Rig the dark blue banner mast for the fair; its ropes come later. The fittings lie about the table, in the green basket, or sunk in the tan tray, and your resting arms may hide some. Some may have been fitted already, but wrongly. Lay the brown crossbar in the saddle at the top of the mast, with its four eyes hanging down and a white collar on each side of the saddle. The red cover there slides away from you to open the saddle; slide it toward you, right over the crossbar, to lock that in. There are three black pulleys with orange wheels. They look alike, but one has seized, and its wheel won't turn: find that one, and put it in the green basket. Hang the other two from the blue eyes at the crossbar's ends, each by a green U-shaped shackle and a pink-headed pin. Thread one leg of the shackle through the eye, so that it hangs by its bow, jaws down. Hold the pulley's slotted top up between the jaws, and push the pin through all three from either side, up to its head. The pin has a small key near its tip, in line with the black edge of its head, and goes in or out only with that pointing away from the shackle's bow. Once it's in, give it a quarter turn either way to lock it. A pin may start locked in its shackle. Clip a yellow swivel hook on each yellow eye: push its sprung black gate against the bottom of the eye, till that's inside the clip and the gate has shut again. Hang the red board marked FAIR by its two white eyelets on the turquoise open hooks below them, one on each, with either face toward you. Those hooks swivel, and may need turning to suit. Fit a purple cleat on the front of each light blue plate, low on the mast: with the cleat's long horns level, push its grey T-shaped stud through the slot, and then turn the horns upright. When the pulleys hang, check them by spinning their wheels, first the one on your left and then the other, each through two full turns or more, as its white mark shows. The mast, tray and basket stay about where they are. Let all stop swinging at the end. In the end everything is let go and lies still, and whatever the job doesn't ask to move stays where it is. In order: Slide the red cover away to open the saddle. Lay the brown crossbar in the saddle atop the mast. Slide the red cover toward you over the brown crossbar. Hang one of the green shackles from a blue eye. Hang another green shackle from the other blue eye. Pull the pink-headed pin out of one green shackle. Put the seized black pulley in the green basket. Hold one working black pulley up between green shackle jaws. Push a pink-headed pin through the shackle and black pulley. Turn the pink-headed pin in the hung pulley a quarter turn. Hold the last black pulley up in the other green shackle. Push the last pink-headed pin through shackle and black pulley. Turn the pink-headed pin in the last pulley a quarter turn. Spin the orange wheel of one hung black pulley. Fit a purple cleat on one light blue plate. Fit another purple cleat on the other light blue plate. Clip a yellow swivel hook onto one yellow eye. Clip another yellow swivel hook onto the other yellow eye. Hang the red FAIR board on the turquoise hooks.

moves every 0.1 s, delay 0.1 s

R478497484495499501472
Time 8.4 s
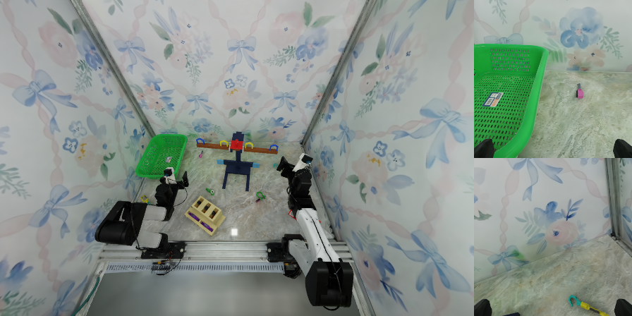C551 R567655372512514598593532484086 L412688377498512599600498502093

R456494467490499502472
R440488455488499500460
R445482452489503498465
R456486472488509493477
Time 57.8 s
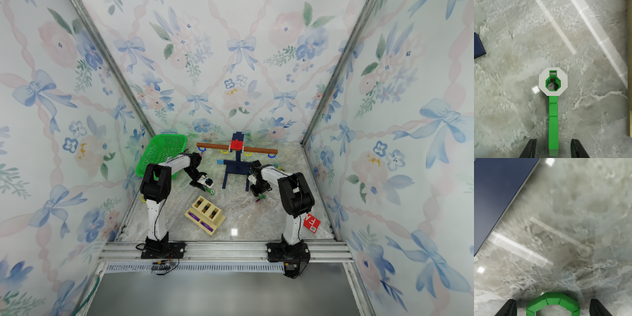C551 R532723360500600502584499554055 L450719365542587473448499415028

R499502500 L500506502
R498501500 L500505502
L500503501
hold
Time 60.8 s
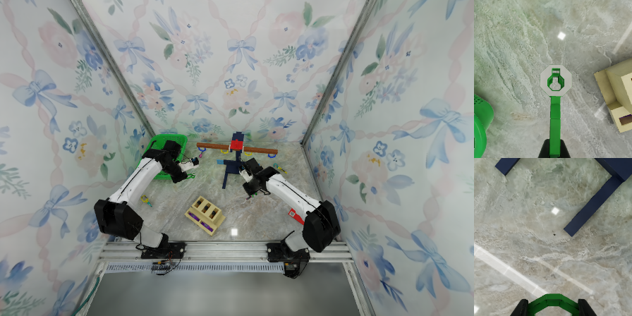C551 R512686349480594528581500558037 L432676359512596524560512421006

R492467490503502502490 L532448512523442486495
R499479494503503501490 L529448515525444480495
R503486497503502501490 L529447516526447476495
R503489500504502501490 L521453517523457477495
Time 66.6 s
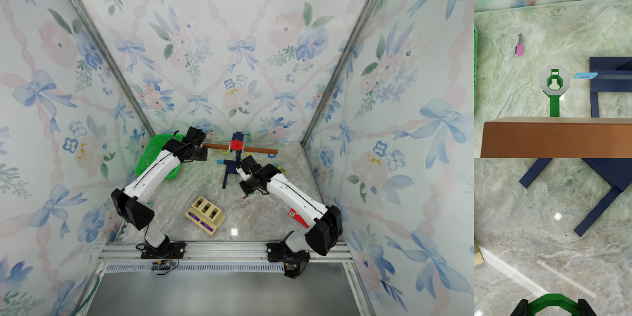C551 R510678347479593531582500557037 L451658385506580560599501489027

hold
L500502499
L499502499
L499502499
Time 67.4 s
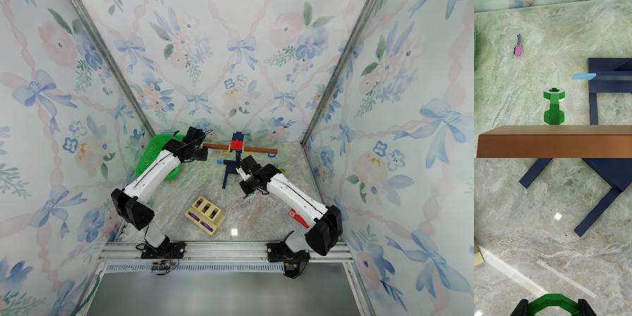C551 R510678347479593531582500557037 L451660385506580559599501489027

L500491476
L498479471
L496473467
L494477470
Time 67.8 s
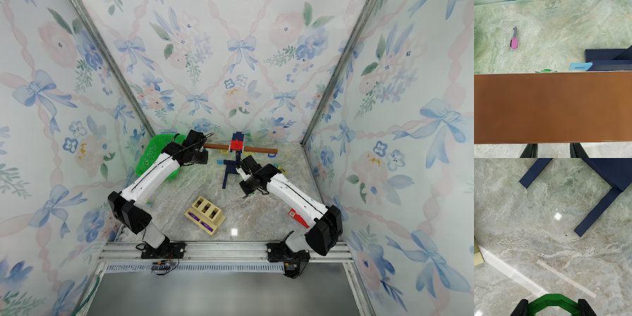C551 R510678347479593531582500557037 L452657378508580560599500487027

L493483475
L493488484
L494490489
L495490492
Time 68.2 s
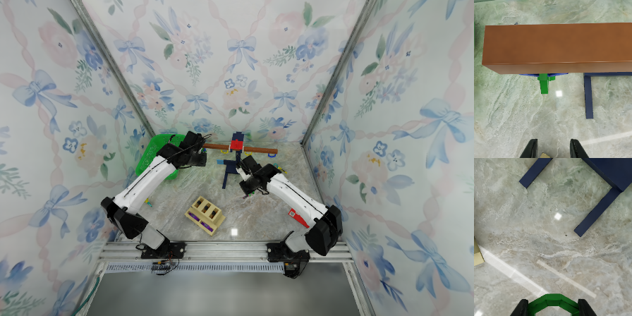C551 R510678347479593531582500557037 L451655374507581558599501487027

L496489493
L496489494
L496488494
L497489495
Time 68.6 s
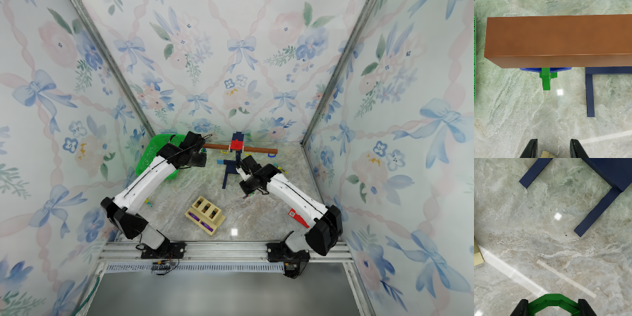C551 R510678347479593531582500557037 L451654373506581559599501488027

L498491497
L499497499
hold
L500503500
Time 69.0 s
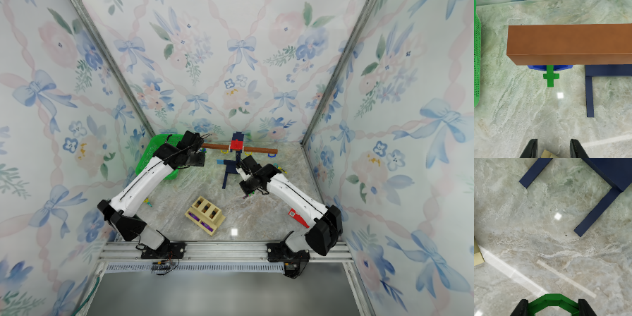C551 R510678347479593531582500557037 L450652372506580560599501488027

L500503500
L501503500
L501502500
L501503500
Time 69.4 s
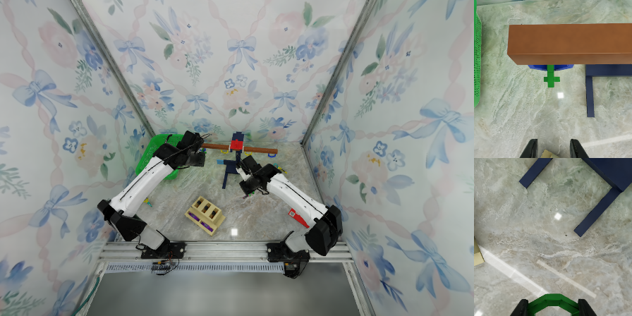C551 R510678347479593531582500557037 L450652372506580560599501488027

L500503500
L500502501
L500502500
L500502500
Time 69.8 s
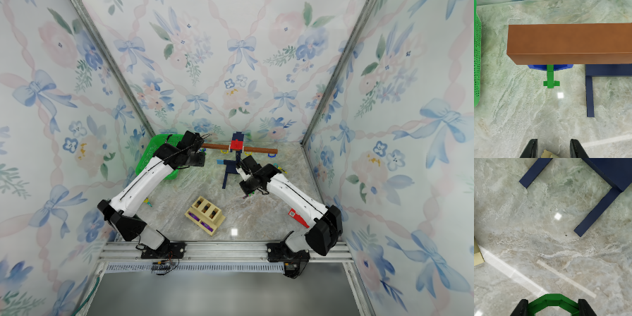C551 R510678347479593531582500557037 L450652372506580560599501488027

L500502500
L500502500
L500502500
L500502500
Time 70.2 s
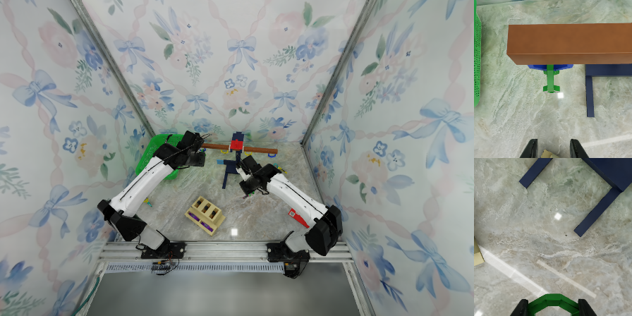C551 R510678347479593531582500557037 L450652372506580560599501488027

L500502500
L500502500
L500502501
hold
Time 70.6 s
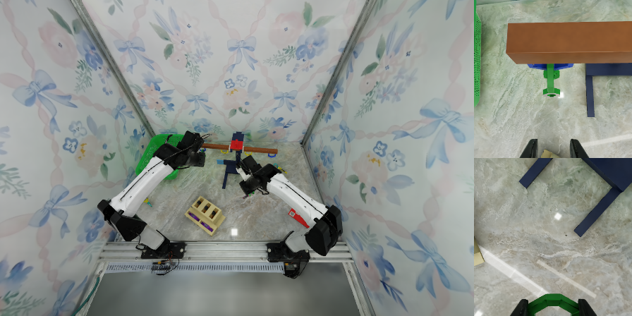C551 R510678347479593531582500557037 L450652372506580560599502488027

hold
hold
hold
hold
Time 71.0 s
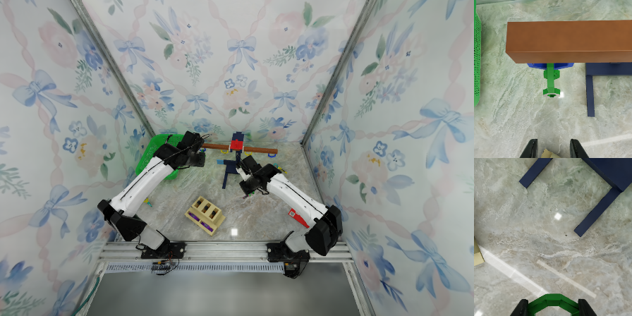C551 R510678347479593531582500557037 L450652372506580560599502488027

hold
hold
hold
hold
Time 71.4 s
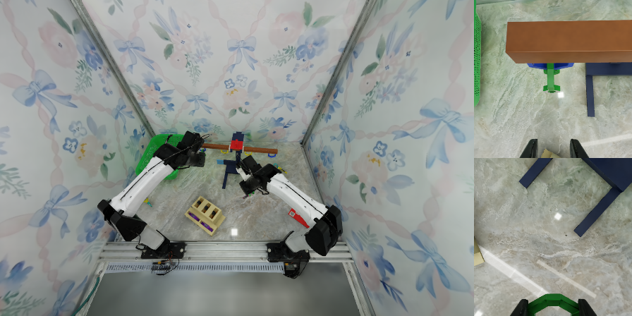C551 R510678347479593531582500557037 L450652372506580560599502488027

hold
hold
hold
hold
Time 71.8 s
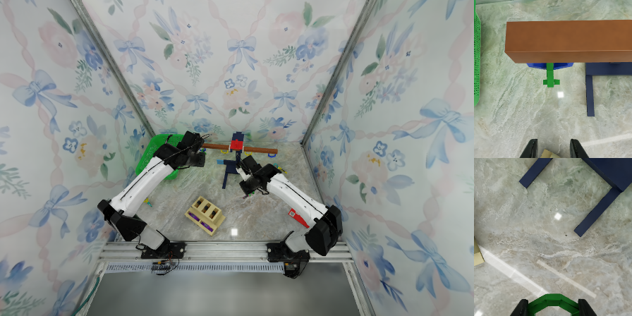C551 R510678347479593531582500557037 L450652372506580560599501488027

hold
hold
hold
hold
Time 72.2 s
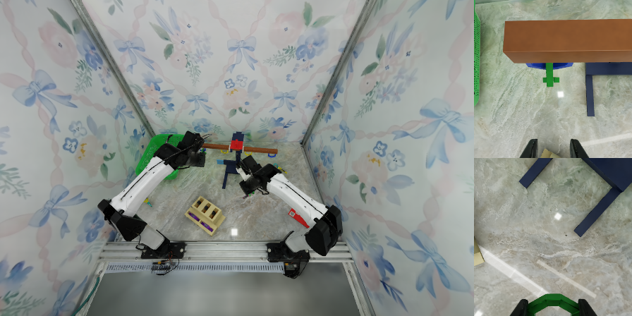C551 R510678347479593531582500557037 L450652372506580560599501488027

hold
hold
hold
hold
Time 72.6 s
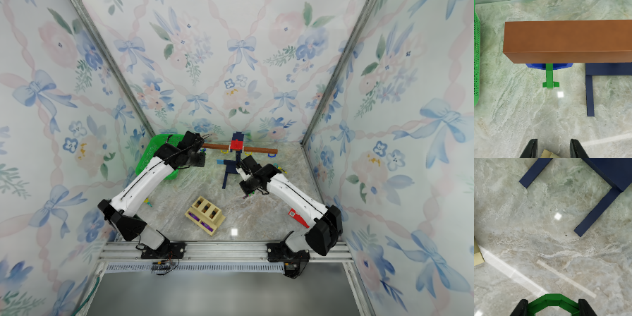C551 R510678347479593531582500557037 L450652372506580560599501488027

hold
hold
hold
hold
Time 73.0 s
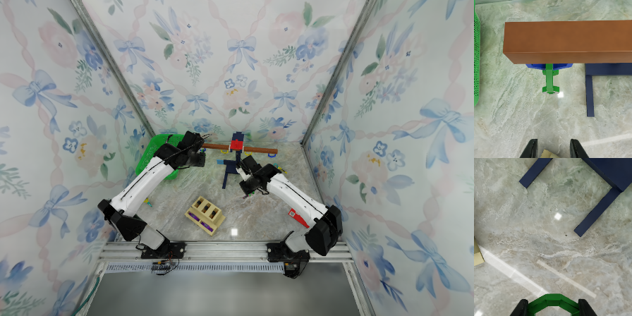C551 R510678347479593531582500557037 L450652372506580560599501488027

hold
hold
hold
hold
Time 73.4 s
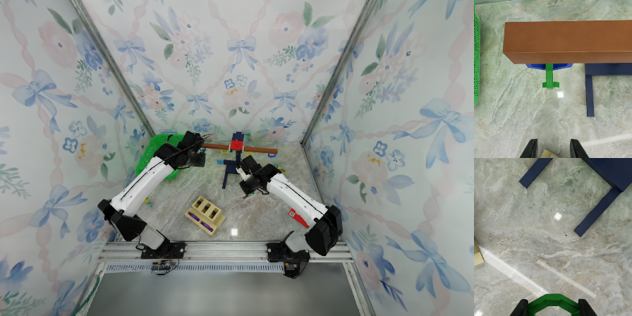C551 R510678347479593531582500557037 L450652372506580560599501488027

hold
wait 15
L517510484507501489500
L533520469513502478500
L547525454517503467500
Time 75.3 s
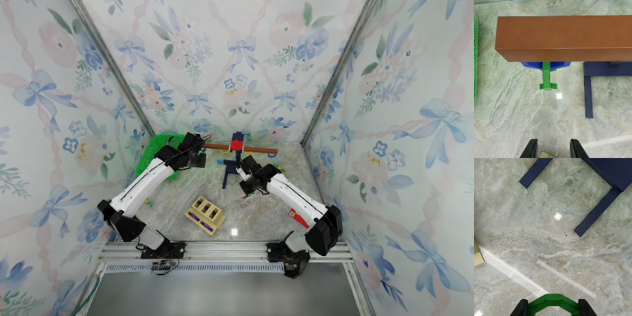C551 R510678347479593531582500557037 L453660367510579560599498486027

L555510457522503457500
L559500465522502450500
L561500467519502447500
L562500466513504445506
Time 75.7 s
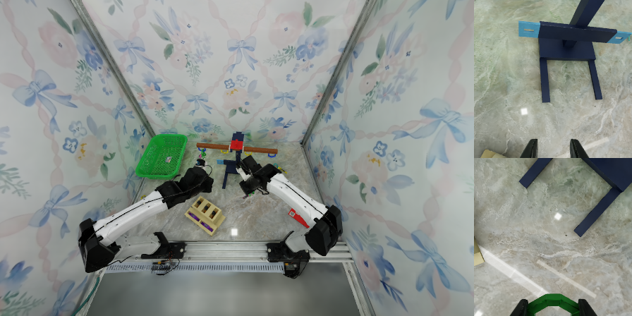C551 R510678347479593531582500557037 L471675347544559568589463475028

L561497464510505443506
L558493463506507441500
L557489461503508440500
L552484469500508445500
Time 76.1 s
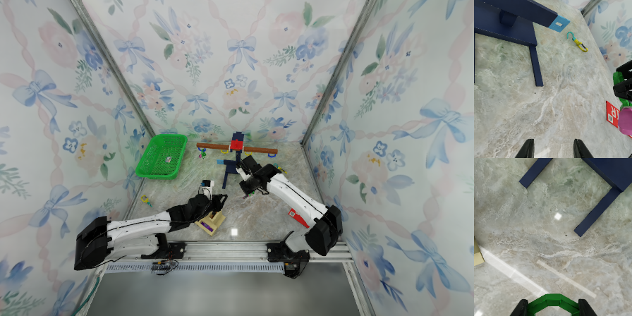C551 R510678347479593531582500557037 L486686334568537564567433468032

L548480473499508448500
L538470488500505457500
L529463500502503466500
L520458507503501474500
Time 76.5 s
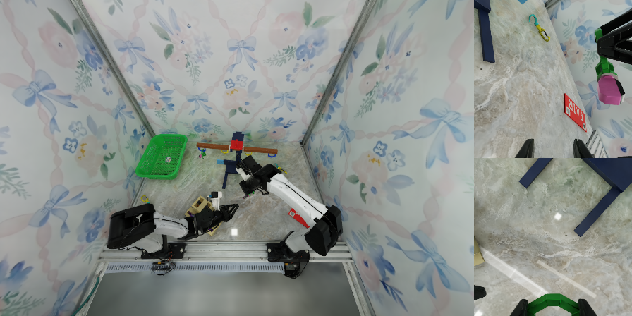C551 R510678347479593531582500557037 L498691329579518558542415468032

L516461508503501481500
L510471506502501488500
L505483503501501493500
L502490500501501496500
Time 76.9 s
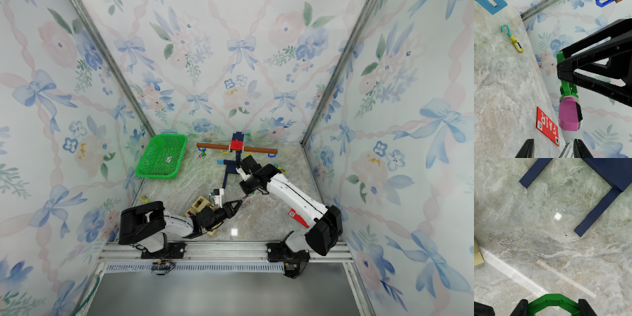C551 R510678347479593531582500557037 L502683331581506559531411466032

L502492500501501496500
L502492500501501496500
L502493500501501497500
L501494500
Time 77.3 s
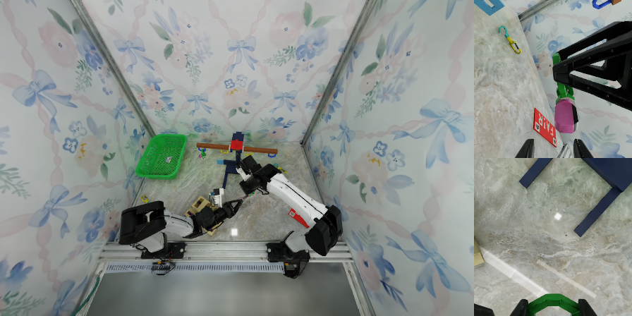C551 R510678347479593531582500557037 L502682330581504558529411466032

L501495500
L501496500
L501497500
hold
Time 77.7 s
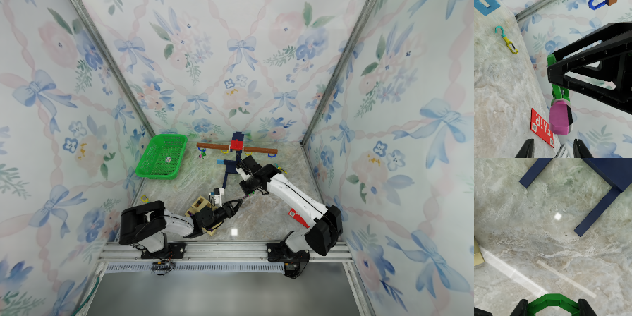C551 R510678347479593531582500557037 L503681331581503558528411465032

hold
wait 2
L504499503500500498500
L508499505501501496500
L512499508501501497500
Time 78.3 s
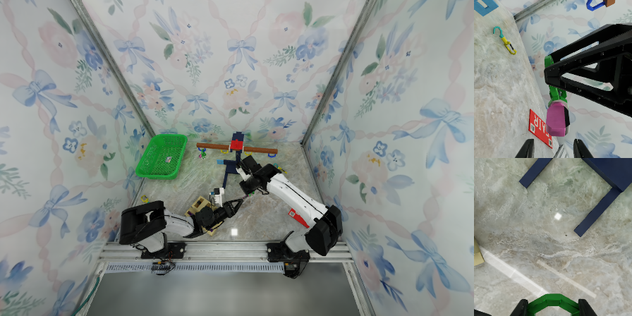C551 R510678347479593531582500557037 L504680331581501558526410465032

L513501508
L514499508
L514500508
L509504506
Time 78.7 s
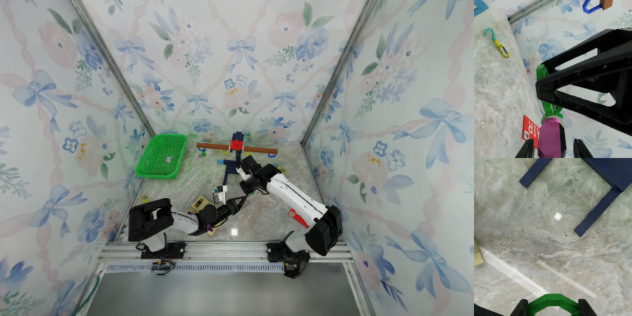C551 R510678347479593531582500557037 L508679334582498558524410464032

L504506503
L501507500
L501507500
L501507500
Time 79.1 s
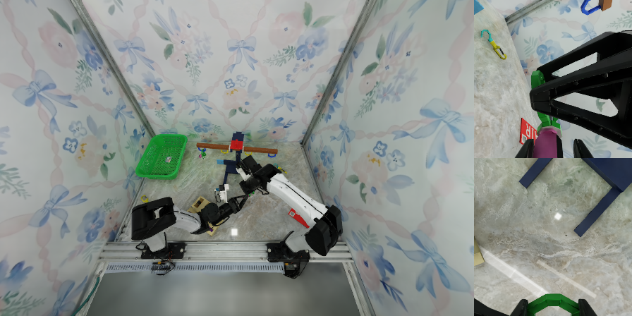C551 R510678347479593531582500557037 L509679335582498557523410463032

L501507500
L501507500
L501505500
L500503500
hold
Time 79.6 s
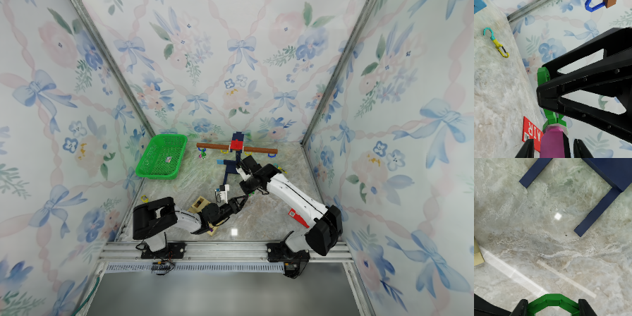C551 R510678347479593531582500557037 L509680335582499557524410464032

hold
L500501500500500500478
L500501500500500500478
L500501500500500500487
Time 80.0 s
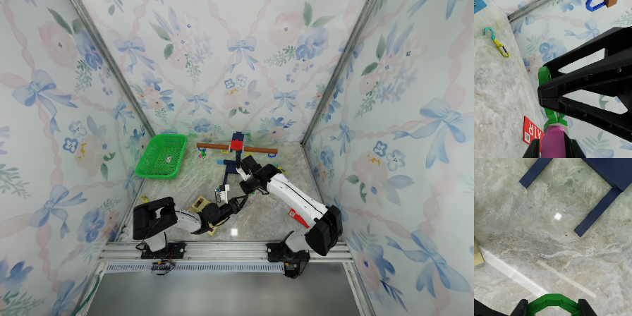C551 R510678347479593531582500557037 L509680335582499557525410464020

L500501500500500500491
L500501500500500500491
L500501500500500500491
hold
hold
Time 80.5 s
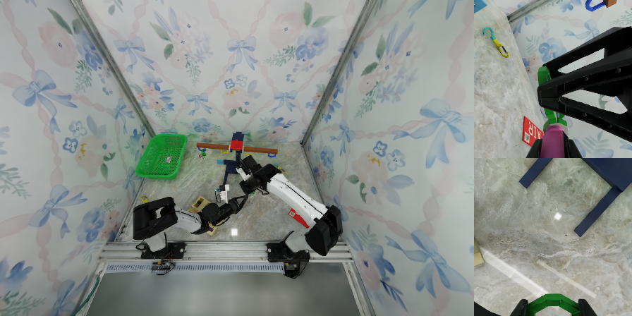C551 R510678347479593531582500557037 L509680335582499557524410464020

L500501500512500509490
L500501500524499517490
L500501501534499525490
L500502501540498529490
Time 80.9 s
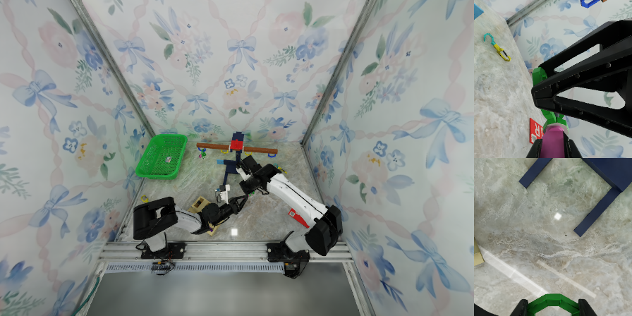C551 R510678347479593531582500557037 L509680335582499557536423447019

L500501501543498531490
L500502501545498532490
L500501501545498532490
L500501501545498533490
